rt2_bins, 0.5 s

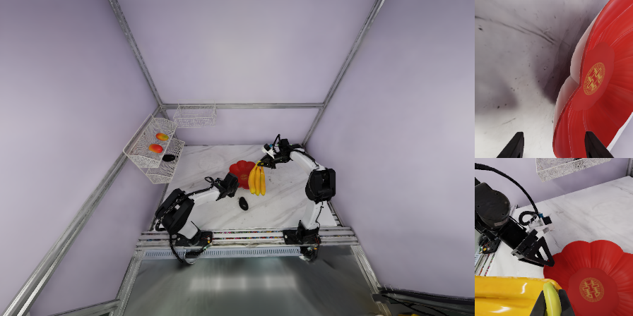R 362 -80 219, -7 94 -34, 96 -2 -28, 9. L 293 70 55, 51 -34 -79, 66 -44 61, 50. Camera -135 64 872, 64 -1 -77, -2 -100 0

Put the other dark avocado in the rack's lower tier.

0 165 141 104 129 115 137 255 89 133 165 144 139 106 119
